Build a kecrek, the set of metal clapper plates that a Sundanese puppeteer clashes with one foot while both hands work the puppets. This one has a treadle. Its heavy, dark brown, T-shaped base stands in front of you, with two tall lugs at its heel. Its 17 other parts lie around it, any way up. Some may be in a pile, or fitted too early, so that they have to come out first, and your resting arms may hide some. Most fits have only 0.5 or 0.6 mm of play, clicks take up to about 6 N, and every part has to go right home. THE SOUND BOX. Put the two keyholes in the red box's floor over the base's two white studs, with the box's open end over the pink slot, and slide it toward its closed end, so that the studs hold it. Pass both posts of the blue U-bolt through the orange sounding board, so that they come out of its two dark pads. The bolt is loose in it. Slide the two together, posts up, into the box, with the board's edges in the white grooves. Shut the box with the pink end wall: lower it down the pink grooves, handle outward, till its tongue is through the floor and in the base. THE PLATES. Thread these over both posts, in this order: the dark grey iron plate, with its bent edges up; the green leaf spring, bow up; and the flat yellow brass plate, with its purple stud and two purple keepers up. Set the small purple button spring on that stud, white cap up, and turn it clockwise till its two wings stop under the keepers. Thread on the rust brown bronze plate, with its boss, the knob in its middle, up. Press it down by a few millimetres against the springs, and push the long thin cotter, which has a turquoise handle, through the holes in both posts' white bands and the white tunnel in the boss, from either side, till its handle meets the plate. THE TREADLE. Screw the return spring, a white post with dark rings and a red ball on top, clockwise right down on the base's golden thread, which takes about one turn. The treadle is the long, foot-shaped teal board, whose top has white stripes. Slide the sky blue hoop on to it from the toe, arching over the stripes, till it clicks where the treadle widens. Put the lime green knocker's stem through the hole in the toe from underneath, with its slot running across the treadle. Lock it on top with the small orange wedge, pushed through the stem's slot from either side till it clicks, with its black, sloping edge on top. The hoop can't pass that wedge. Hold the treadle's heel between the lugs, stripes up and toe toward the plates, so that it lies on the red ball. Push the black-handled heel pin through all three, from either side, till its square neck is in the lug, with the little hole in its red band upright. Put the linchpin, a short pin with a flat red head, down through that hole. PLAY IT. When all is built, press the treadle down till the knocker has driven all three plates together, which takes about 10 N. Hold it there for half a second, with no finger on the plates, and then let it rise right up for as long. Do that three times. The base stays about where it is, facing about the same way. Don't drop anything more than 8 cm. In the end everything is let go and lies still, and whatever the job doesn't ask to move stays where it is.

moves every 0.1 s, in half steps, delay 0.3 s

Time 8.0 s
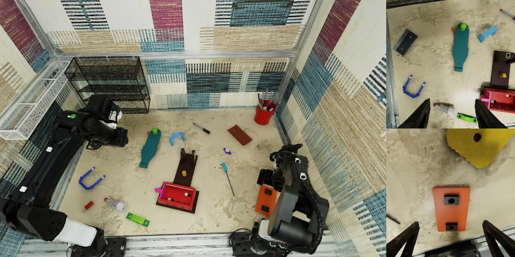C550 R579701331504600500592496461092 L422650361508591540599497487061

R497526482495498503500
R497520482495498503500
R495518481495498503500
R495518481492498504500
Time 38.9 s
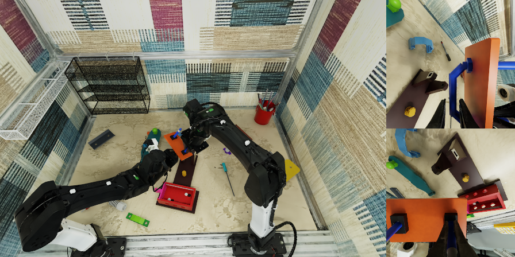C550 R488666358462592503561527425009 L477672363543538582557418508019

R497498500 L477476450
L471474444
L446492468492496501500
L426520498479490503500
L432534506476492504500
R502510494504494493492 L432550516471492504500
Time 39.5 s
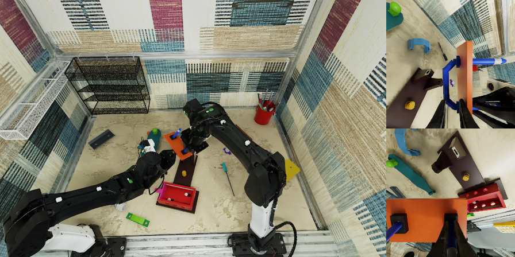C550 R487665358461592502561528426009 L475666358544535583555417506019

R504516483508488484492 L439562520465496502500
R505522475511482478492 L439564527462496499500
R508528465513476469492 L441566521454496496500
R518530460516472462491 L450574510448498493500
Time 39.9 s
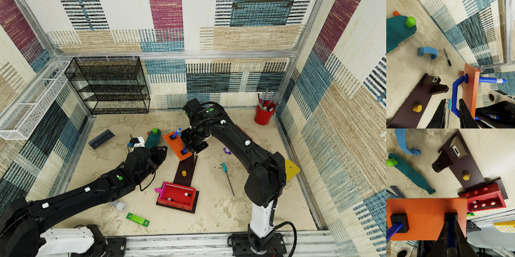C550 R487665358460592502561528426009 L466665361540538583553416513019

R526528459519468459491 L458580494441500490514
R530526460520466457491 L464586478438500487514
R537518465523466457491 L474582463436502486507
R538510470525466458491 L483578452435500485500
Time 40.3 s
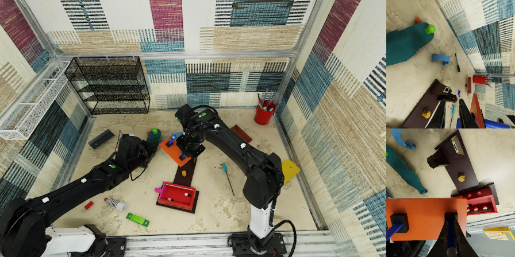C550 R486668353472596503574524437009 L454670369536551578549418531022

R540506471525466458491 L488572443433500486500
R541504472526466456491 L490568437432498485500
R542502475526466456491 L490566431432496485500
R543500476526464456491 L491564427432494485500
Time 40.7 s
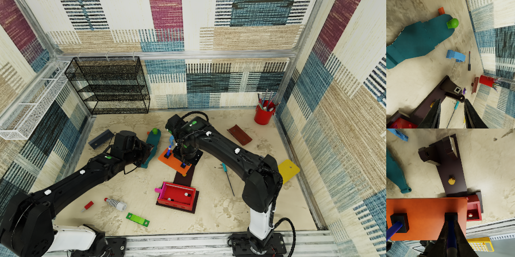C550 R487672347488599508588514455009 L449677368539565565542425551032

R539496488520476467491 L494560420431492486500
R537494497515488476491 L495554415429490485500
R533492504510496485491 L496550411429490485500
R529494503509498489491 L496546408428490487500
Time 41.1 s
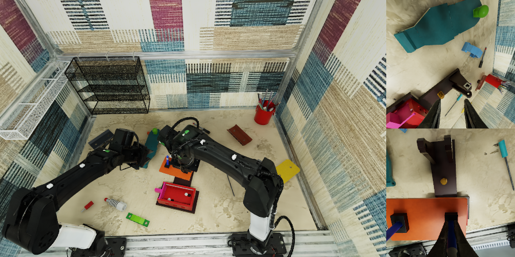C550 R489673343501599515596504471009 L448682364543575551536434566032

R526494501508500491491 L501544399428490489500
R523494501506500492491 L504542392427490491500
R517494501505502494491 L506542383428492492500
R510498501 L508540384431494495500
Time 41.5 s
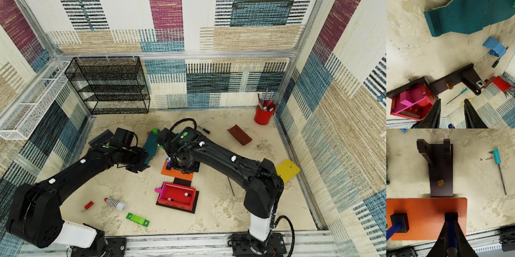C550 R491673342506598519597498477009 L448686355547582531528453584032

R508502499 L506536396439494496500
R504502498 L509542408446496499500
L510546420455496501500
L509552427459498502500
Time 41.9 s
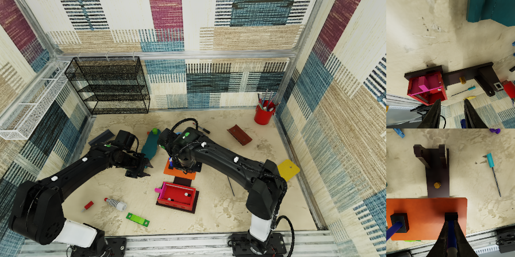C550 R493672343509597522597497477009 L449688346550585515523470592032

L505550431463496503500
L502544442469496503500
L501540446472496503500
L502538447472498503500
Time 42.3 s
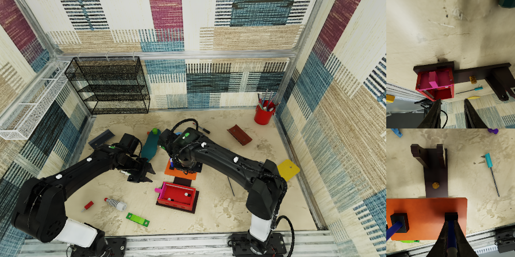C550 R494672343510597522597495477009 L452692340552586504523482596032

L502538447471498504500
L501538446471498504500
L497534448471498504500
L493530450473496504500
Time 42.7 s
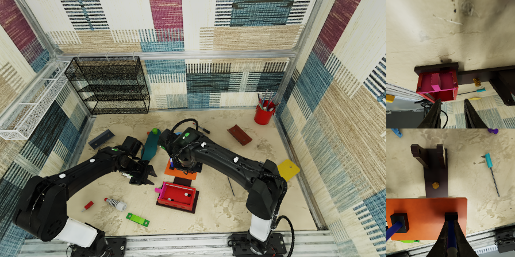C550 R494672343510597522597495477009 L453694338552585502522484596032

L491526451473498504500
L491526451475498505500
L491524451475498505500
L490524453475498505500
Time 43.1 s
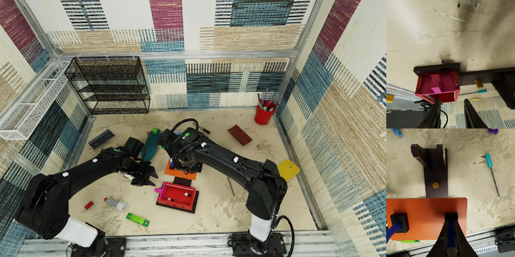C550 R494672343510597522597495477009 L454695338552585501522485596032

L489520457478498505500
L490514468482498503500
L494508479490500502500
L498502490
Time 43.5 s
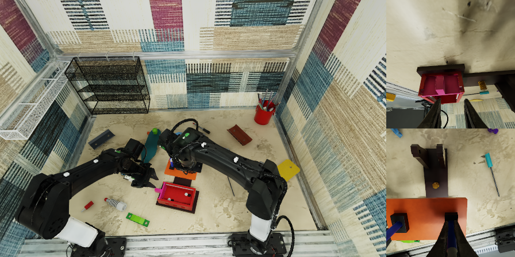C550 R494672342510597522597495477009 L454697335552585498521489597032

L498502496
hold
hold
hold
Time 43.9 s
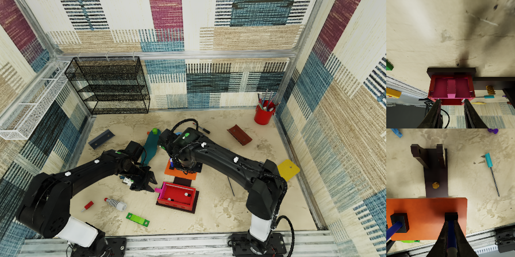C550 R494672342510597522597495477009 L453698332551586493521496598032

L506512499498500499500
L511520499
L514526499500502497500
L513520503
L514516509
L514512512
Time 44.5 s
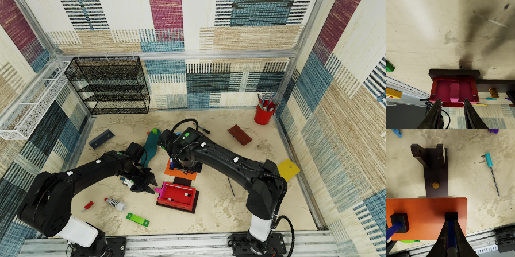C550 R494672342510597522597495477009 L454700331551586491521497598032

L515514510
L514514509
L514514509
L511510509
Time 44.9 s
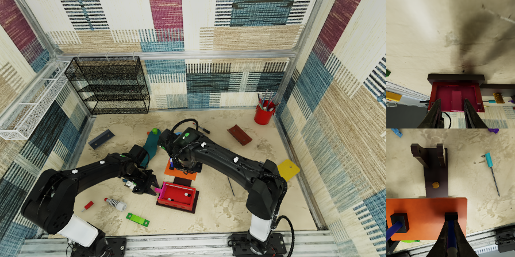C550 R494672342510597522597495477010 L455703330551586490522498597032

L508504509
L505500509
L504500508
L502500507
